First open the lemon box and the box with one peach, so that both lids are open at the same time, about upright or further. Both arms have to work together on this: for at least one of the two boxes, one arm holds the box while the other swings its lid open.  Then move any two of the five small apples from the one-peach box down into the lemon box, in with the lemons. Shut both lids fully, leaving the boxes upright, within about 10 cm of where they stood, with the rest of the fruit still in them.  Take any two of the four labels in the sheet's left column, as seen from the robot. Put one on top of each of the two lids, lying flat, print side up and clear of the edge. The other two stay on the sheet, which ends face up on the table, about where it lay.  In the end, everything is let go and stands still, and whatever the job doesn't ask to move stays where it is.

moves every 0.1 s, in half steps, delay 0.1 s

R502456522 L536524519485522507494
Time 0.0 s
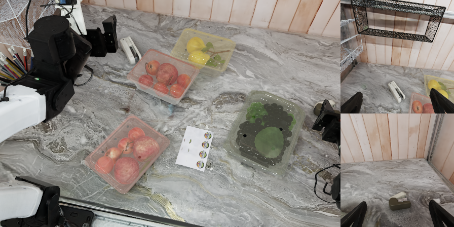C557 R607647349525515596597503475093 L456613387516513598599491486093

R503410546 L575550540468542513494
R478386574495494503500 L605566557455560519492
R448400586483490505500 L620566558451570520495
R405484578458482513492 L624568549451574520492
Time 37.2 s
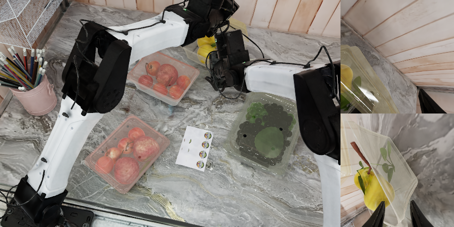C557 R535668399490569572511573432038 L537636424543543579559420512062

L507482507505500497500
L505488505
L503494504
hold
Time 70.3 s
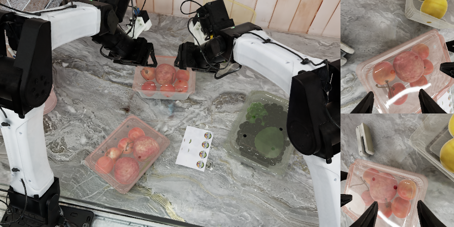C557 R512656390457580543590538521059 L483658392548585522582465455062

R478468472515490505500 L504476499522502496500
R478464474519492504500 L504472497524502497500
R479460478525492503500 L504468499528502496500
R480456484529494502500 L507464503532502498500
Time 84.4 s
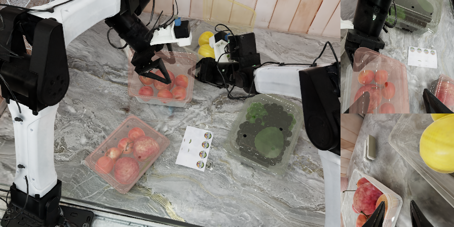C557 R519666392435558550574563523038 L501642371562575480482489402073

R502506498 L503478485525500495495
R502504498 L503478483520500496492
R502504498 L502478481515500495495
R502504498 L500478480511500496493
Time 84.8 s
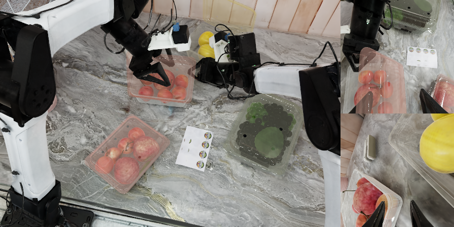C557 R519666392435558550574563524038 L501640368563576485482496402064

R502504498 L499482476507500496495
R502504498 L499482474507500496492
R502504498 L498484470505500497495
R502504498 L498486468505500497494
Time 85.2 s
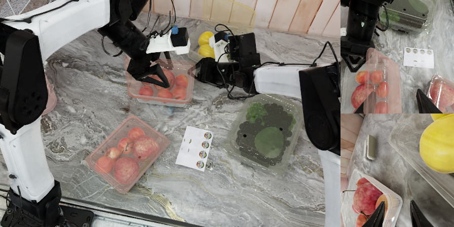C557 R519666392435558550574563524038 L500638364563576486481497402055

R502504498 L498488470505500497500
R502504498 L498490468507500496500
R502504498 L497492466508500498500
R502504498 L499492476508500498500
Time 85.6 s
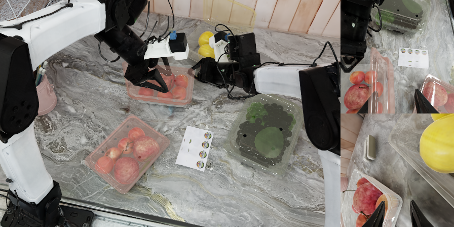C557 R519666392435558550574563524038 L499638359563576486481497402050

R502504498 L502492487507500496500
R502504498 L502494498505498497500
R502504498 L502496498505500497500
R502504498 L502494500505500497500
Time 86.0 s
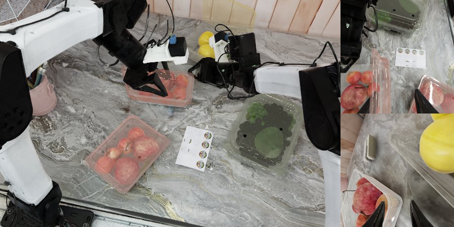C557 R519666392435558550574563524038 L499637357563576486481497402050

R502504498 L502494500505500497500
R500504498 L502494500505500497500
R500504498 L502494500
L502496500
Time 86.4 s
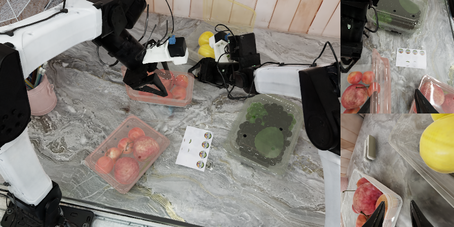C557 R519666392435558550574563524038 L499637357564576487481499402050

hold
hold
hold
hold
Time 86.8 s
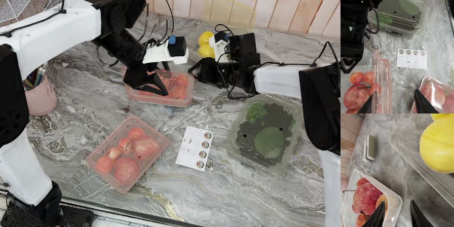C557 R519666392435558550574563524038 L499636357564576488481501402050

R500490498 L500500512
R499478496498498498500 L503498526
R501468496498496498500 L504468530
R503454493500494498500 L506440529
R510444490 L499436535490484500495
R516430487504496501500 L492446540480466500495
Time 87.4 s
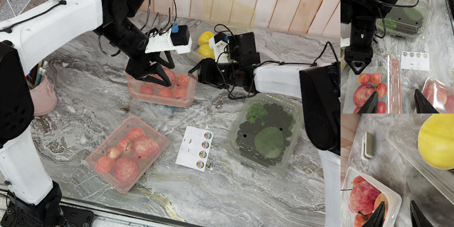C557 R520667391436561547575562522038 L501629361565575491482504402049

R518414486509496504500 L488480562461436500488
R524402489511496506500 L488504582451414498490
R535380499516498507500 L495522599444398495486
R540356506518498509500 L504528611446390494491
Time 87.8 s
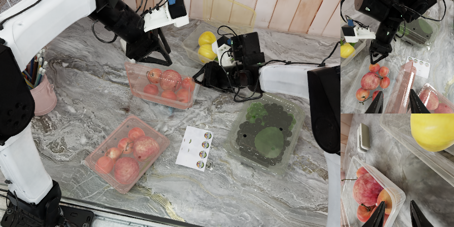C557 R524667385438566543577561518038 L499624370568573501516487402032

R543340532529512504494 L516546619445388491489
R544336555539526500494 L525566624443386489493
R542352587550550494486 L535582624442388487491
R547368613557570489489 L538592621444390485494
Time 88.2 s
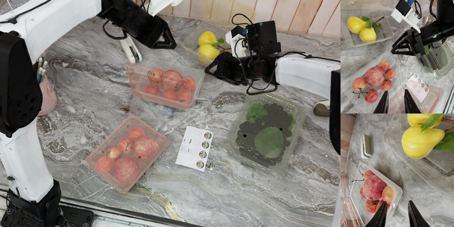C557 R532657388445566552581557514027 L501631384565574517561462431019

R551374635564586485483 L545590615448392484491
R551370641568592484489 L546580617452394483494
R552370649572596484484 L545572622454392485494
R560372649573600486489 L543566626456392484500
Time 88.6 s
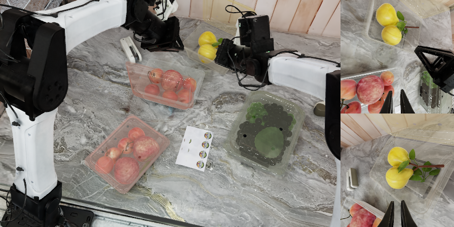C557 R537653401475560576590543495006 L507645395559577524581447475010

R552384608560576494500 L541568622456392484491
R540390566547550501500 L537576615454392485494
R525394534536528507500 L520560578465420491500
R510394529533516512500 L502546540477448496500
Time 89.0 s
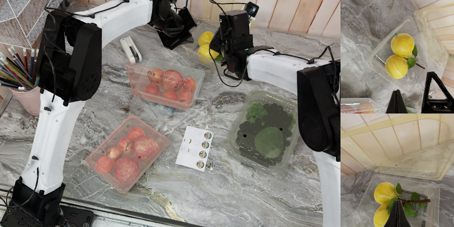C557 R543651413507548587590534474000 L516654412551579535576440526000

R501398526531510514500 L486528513486472503500
R495400525531506514500 L488516513495484503500
R494408522527504513500 L493514514499490504500
R495428515520502510500 L495512513501494504500
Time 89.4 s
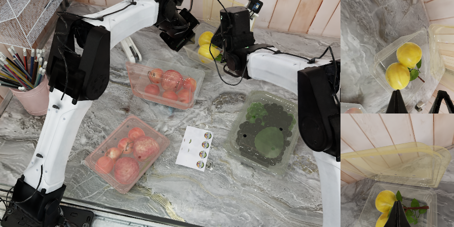C557 R544646416511542590588537471000 L516657413547581535570442542000

R495448507514500507500 L496514513
R496462501509500504500 L495518507
R498472498 L496516503
R497482496 L496510501
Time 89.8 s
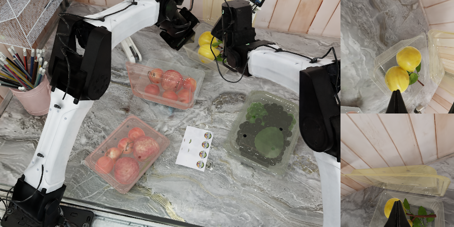C557 R543640417511536593586543473000 L516658415545582537569442543000

R497494496
R497506496
R500512498
R500512498
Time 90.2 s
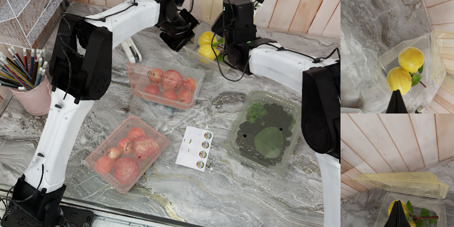C557 R543637417511534593586544474000 L516658415545582537570443543000

R502512498
R502512498
R502512498
R502512498
R502510498
R502512498
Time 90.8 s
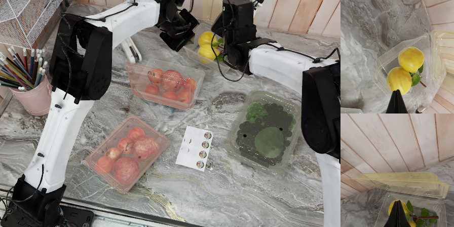C557 R543638417511534593586544474000 L516658415545582537570443543000

R508512509 L509516506
R514510520 L519532515
R520510529 L525544522
R520510537 L527548523
R525518542 L524536516
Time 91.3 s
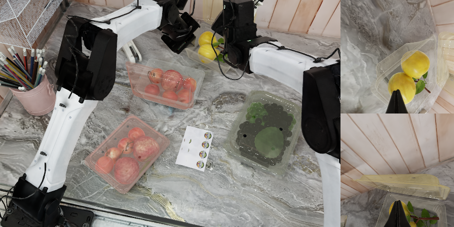C557 R543636418511533594586544475000 L517664417544583535571444543000

R527536542493496497500 L518520511
R522542536491496496500 L514504507
R515540534491494496500 L509504506
R508534531493494495500 L502506502500494498500
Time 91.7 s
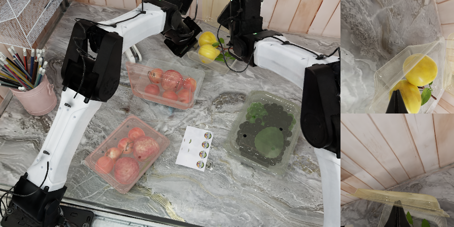C557 R547635423511533594585545474000 L519667418545582536570443542000

R504530532493496495500 L499508496500490500500
R503530534495496495500 L496508493500488500500
R503532534493496497500 L494504491500486500500
R505536534493496497500 L491494487498484500500
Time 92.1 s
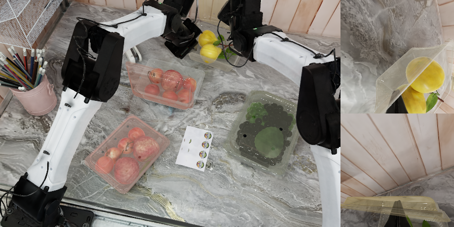C557 R547635427511533594586545475000 L519669418545581538569442543000

R507540533493498495500 L485492485496482503500
R505542534493498495500 L482492483496482503500
R505542534493498495500 L482492481496482503500
R505542525493498495500 L484492483496486503500
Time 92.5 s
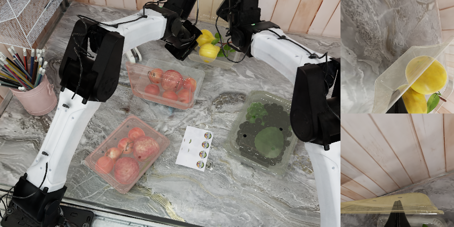C557 R547635431510533594586545475000 L518669418543581541566441547000

R507540517493498495500 L487492486496490503500
R510538510493498495500 L489492488496494503500
R508536511493498497500 L489492488496494503500
R508534511493498497500 L489492488496494503500
